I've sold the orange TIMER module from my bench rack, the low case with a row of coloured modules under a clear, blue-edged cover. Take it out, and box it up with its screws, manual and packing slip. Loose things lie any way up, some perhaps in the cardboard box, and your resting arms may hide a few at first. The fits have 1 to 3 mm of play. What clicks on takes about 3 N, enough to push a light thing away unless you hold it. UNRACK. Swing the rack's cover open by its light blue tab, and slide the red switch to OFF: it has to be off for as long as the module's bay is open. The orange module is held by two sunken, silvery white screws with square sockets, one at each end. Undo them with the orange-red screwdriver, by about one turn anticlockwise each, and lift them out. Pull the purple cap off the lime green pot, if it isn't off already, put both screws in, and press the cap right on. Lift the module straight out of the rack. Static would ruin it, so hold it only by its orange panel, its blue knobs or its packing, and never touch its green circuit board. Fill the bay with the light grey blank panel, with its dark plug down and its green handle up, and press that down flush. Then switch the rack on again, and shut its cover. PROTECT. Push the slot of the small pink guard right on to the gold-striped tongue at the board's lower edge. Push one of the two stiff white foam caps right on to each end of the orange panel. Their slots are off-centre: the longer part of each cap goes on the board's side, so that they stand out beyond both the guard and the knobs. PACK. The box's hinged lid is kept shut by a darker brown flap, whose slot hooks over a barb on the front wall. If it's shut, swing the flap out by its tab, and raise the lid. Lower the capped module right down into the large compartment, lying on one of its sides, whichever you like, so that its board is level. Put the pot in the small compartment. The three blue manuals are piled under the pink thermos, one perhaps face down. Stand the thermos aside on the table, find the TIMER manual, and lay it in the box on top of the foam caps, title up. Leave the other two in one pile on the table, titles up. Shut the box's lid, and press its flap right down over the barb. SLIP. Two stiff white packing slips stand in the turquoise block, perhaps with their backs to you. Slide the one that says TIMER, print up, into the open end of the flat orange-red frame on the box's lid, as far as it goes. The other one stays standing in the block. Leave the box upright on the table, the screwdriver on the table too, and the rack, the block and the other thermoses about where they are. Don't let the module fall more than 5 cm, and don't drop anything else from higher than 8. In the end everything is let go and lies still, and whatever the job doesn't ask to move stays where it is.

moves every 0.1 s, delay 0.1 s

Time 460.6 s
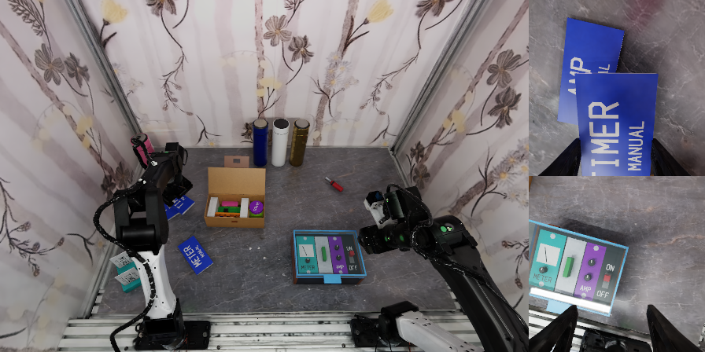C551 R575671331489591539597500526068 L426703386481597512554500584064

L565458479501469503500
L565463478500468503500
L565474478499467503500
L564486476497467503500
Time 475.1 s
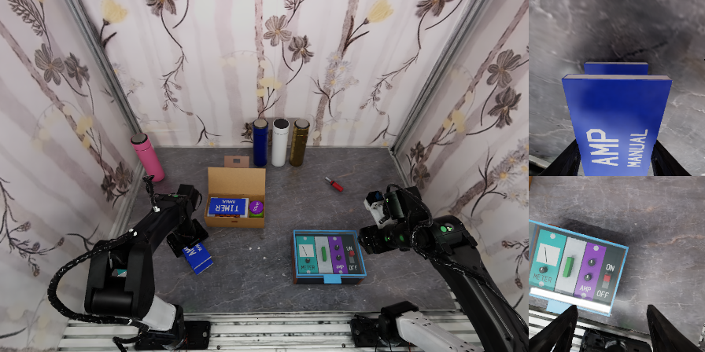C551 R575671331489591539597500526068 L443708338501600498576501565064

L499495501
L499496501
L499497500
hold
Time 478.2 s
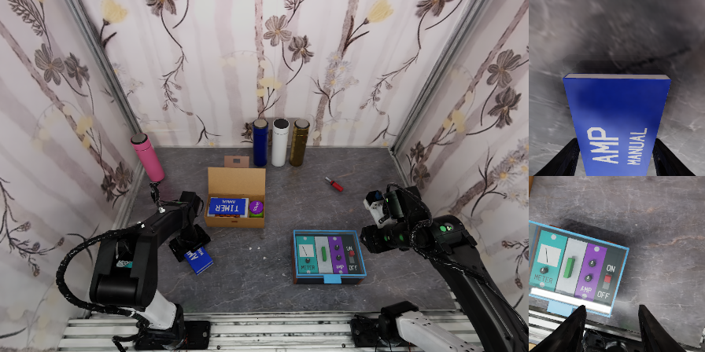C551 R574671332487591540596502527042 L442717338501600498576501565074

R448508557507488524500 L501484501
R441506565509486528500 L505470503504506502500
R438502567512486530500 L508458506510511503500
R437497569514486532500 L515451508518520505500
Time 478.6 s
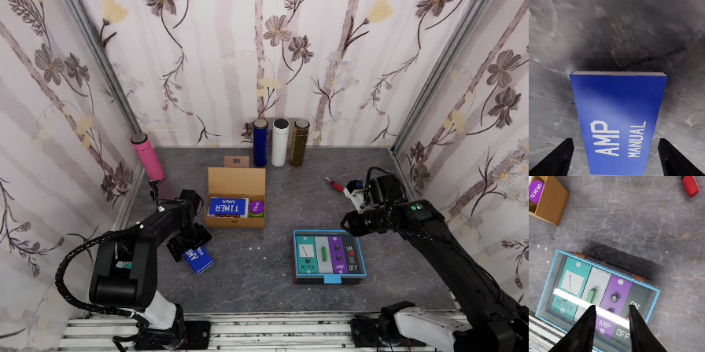C551 R560677347466587537591520536033 L443714339500600498577501564080

R437496569514486532500 L519450508522526507500
R436495568513486533500 L521452509524530509460
R436492567513485533500 L519455511525531510460
R436485569515486534500 L518456512526532511460
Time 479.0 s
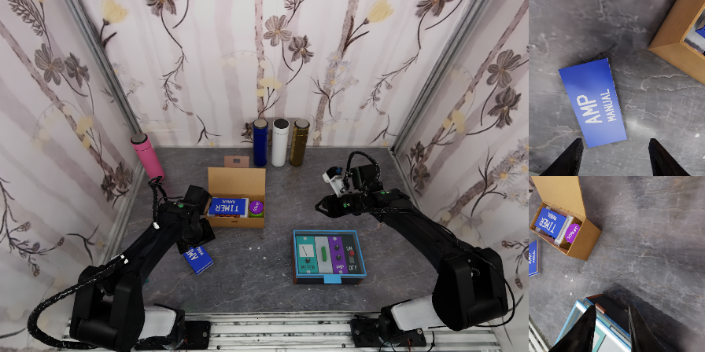C551 R544684366441572536578541546033 L449699341497598520591494542052

R435478570517485534500 L519455514528532511475
R434475568517485535500 L518460514526529510485
R436476566516484534500 L516465514524525509500
R442477554514486529500 L509477512517517506500
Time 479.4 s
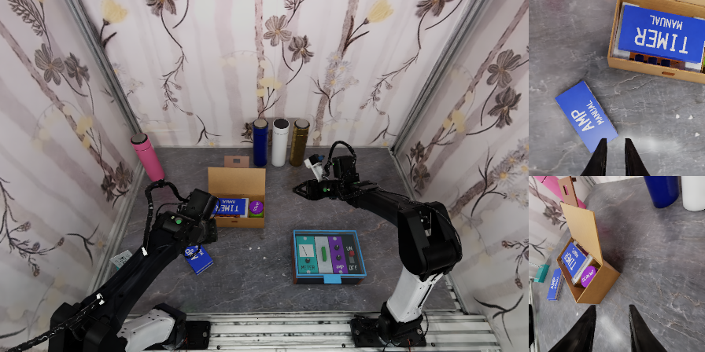C551 R526688387419549533558558557033 L455687343499590544599496511018

R447479542513488524500 L505485510511510504500
R460478524510492517500 L503491508507505502500
R470478514508495511500 L503492506506503501500
R484481507506497507500 L504493506505502500500
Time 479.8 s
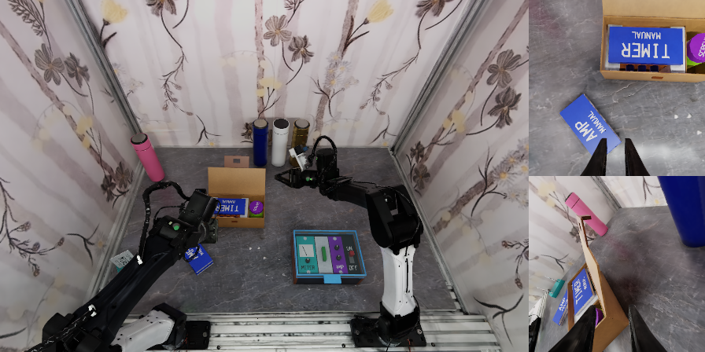C551 R511688399409530528541563566033 L456684344499586551600500501018

R492485505505498505500 L504493505505502499500
R496492504504498504500 L504494504504502499500
R497495503503498503500 L503495503503501499500
R497497503502498502500 L502497502
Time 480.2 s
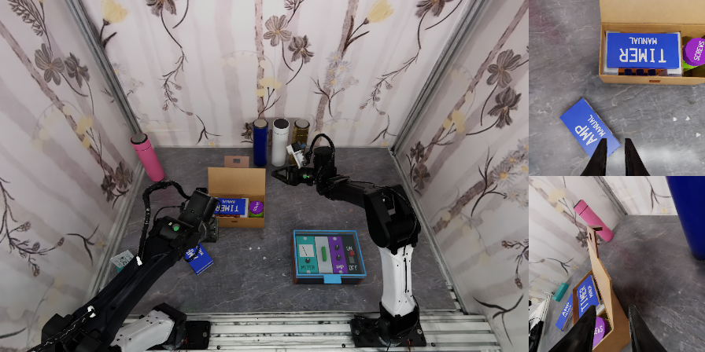C551 R509684400408526528538562568033 L457683345500584554600500499018

R498498503502498502500
R498498503
R499498502
R500497501
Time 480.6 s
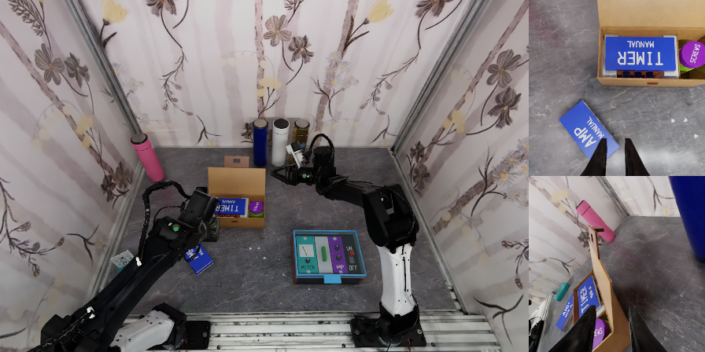C551 R508684400407524527536562569033 L457683346501584555600500499018

R500497501
hold
hold
hold
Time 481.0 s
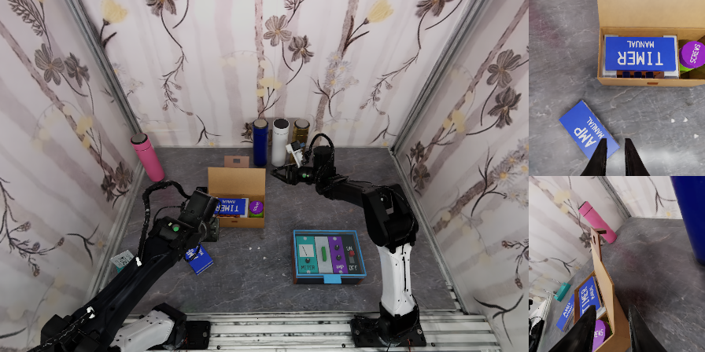C551 R508683401406523527535562570033 L457683346501584555600500499018

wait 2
R497501500
R494502501
R487504503
R480506504
R475508504499502499500
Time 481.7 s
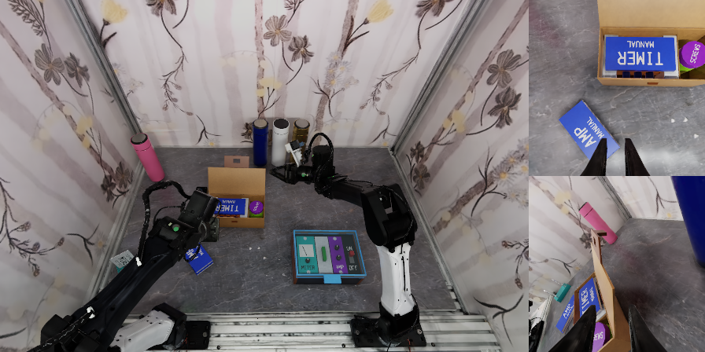C551 R505683401406523526534562571033 L457683346501584555600500499018

R474508505
R481506505500503499500
R487504507500504499500
R495503506500504499500
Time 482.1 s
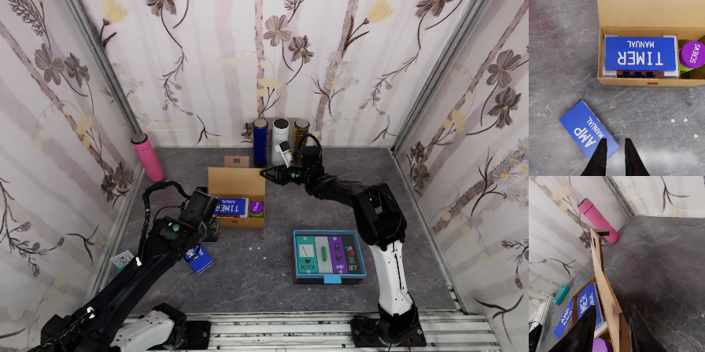C551 R498685401406523525534562570033 L457683346501584555600500499018

R498502505500503500500
R499499500507500499484
R499496495514497499484
R499493487525493497491
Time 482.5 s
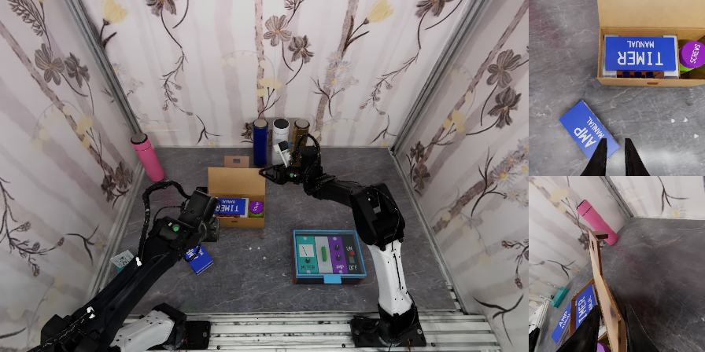C551 R497685402406523527535561571021 L457683346501584555600500499018

R499491478533489495500
R499489470539486493500
R497480466544484493500
R497472464548483492500
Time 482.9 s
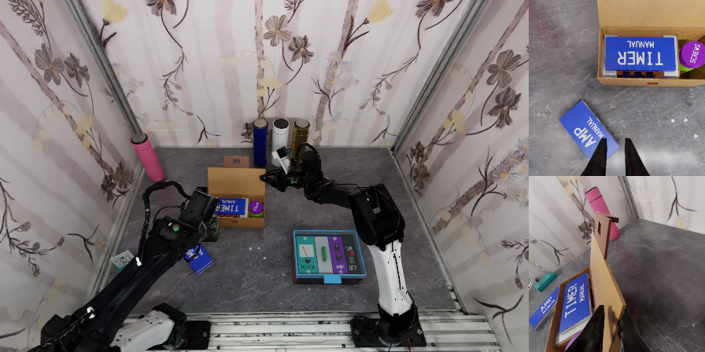C551 R498689398405522523531539587016 L457683346501584555600500499018

R496471462550483492500
R497478461550485489500
R498487461548486487500
R499496462547488485500
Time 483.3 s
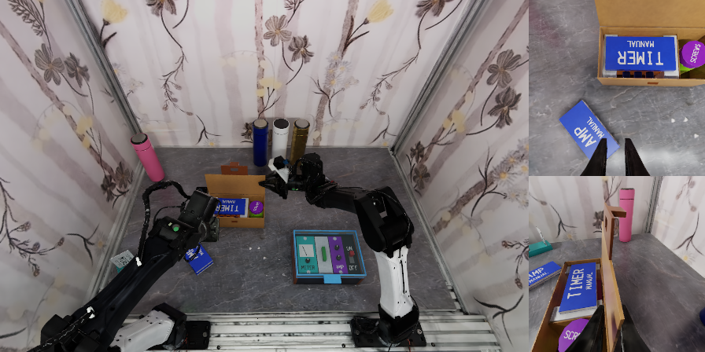C551 R497684388404521518517495598016 L457683346501584555600500499018

R501502465546491483500
R502509468545494482500
R503513470545496481500
R504517474545499480500
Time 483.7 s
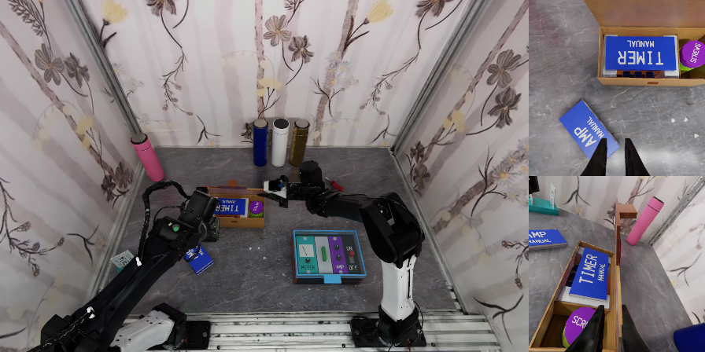C551 R496686377405527517503453588016 L457683346501584555600500499018

R504519478545502480500
R505517485544504482500
R505514491542505484500
R508507496536506488500
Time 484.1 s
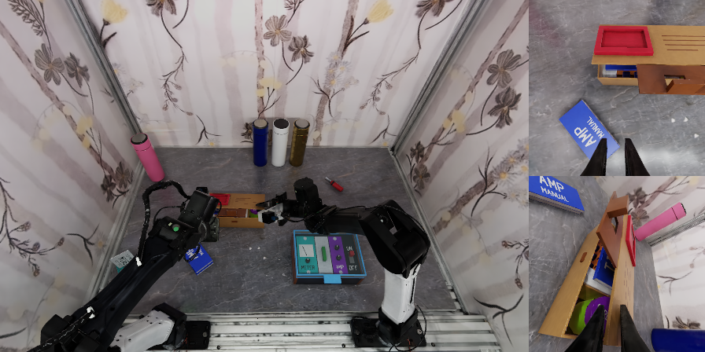C551 R496696368411537527488424564016 L457683346501584555600500499018

R509501499532506491500
R514494499523505495500
R519491497515505497500
R523491495509504498500
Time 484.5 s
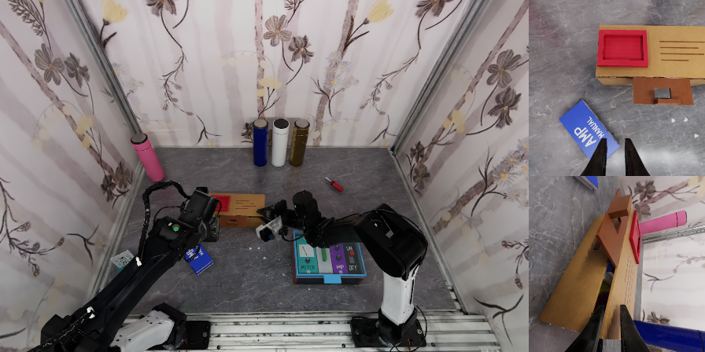C551 R497700366415536538482411542016 L457683346501584555600500499018

R523492492506503499500
R521492494504503499500
R518492495503502500500
R512491497503502500500
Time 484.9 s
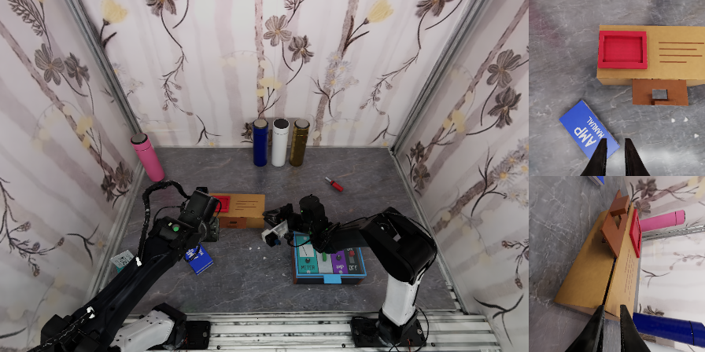C551 R502700364416535541481410539016 L457683346501584555600500499018

R510492497
R510495497
R510496497
R510497497
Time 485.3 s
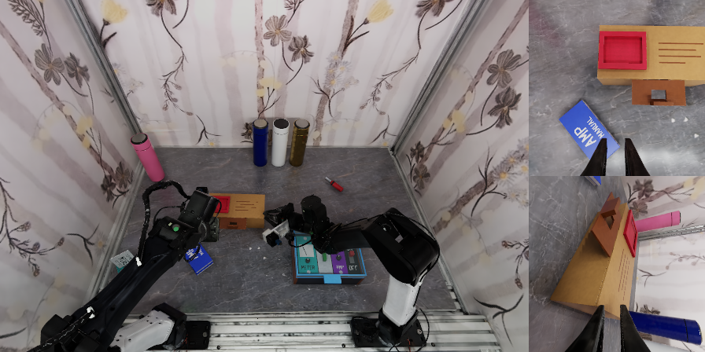C551 R502699364416534542482409537016 L457683346501584555600500499018

R510497497
R509499497
R509502498
R508504498
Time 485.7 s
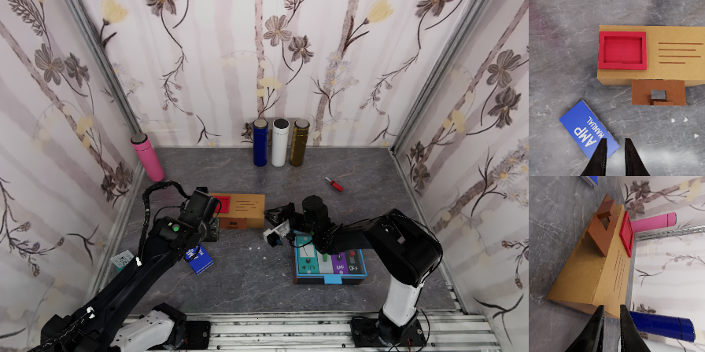C551 R503697364415532542483408535016 L457683346501584555600500499018

R507505498498501498500
R507505498498501498500
R505503499
R503502499499501499500
R500496501
R497491502500500500500
R497481503
R497472503
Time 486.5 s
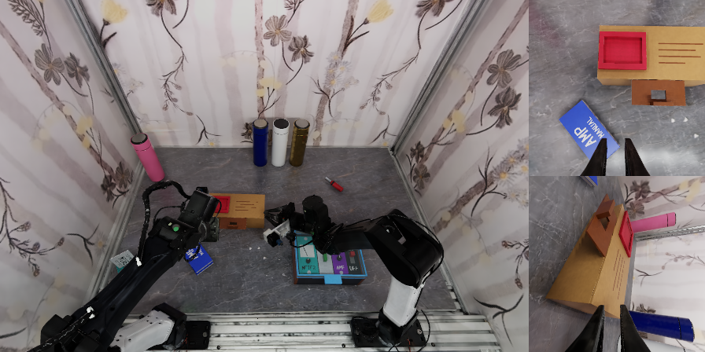C551 R502696364415532542483408536016 L457683346501584555600500499018

R497464504 L511506506
R497462505 L522513512
R502469503497503500500 L534520520
R507477501494506500500 L540521526503498499500
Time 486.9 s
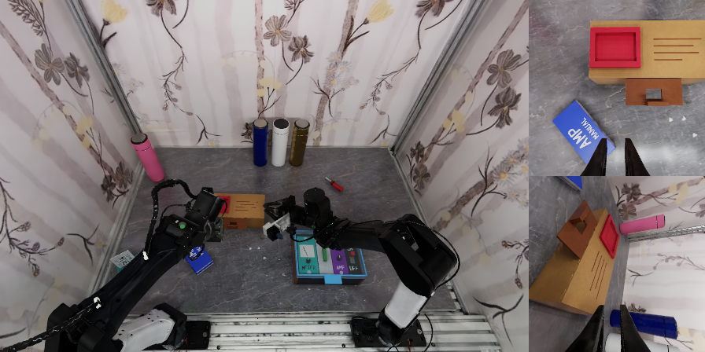C551 R502686365415531543484407534016 L462686347501586552600501496018

R518486496487514501500 L539517529505497498500
R527491495482520502500 L537513530507496498500
R537495491476527503500 L523505523507496497500
R543501488472531503500 L511499516506496498500
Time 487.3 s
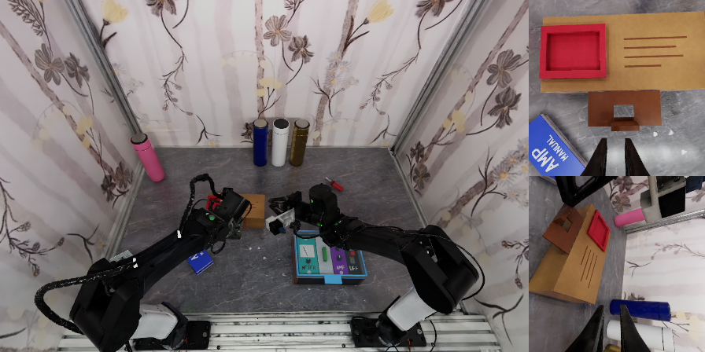C551 R507679364420533550490410543016 L474694353501586550600502495018

R547505487469535503500 L502495509505496498500
R549508487467537503500 L500495507504497499500
R550511485466537503500 L499497505503497500500
R551513484465537503500 L499497504503498500500
